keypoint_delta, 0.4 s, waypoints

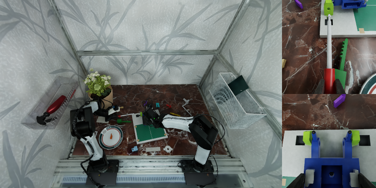R 56 835 446, -20 81 56, 97 9 22, 78. L -198 832 465, 72 68 14, 19 -1 -98, 16. Camera 902, 0 77 64, 100 1 0

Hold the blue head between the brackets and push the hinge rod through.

R500494505536494518456490497 L500500500498501515503501484
